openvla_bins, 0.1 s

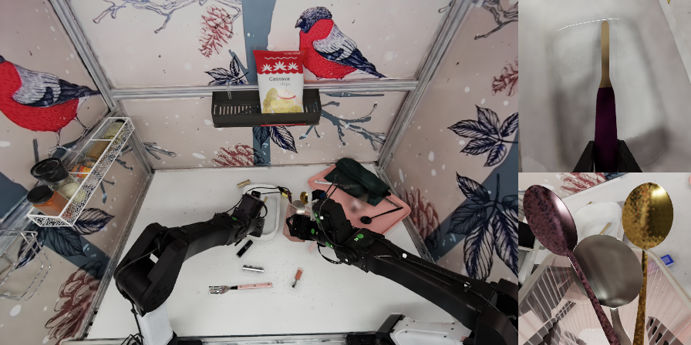R 128 162 739, -40 -3 92, 90 20 40, 68. L -20 189 862, 20 14 97, 95 22 -23, 18. Camera 817, -2 -70 -72

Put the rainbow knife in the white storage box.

128 128 128 128 128 128 145 128 128 128 128 128 128 102
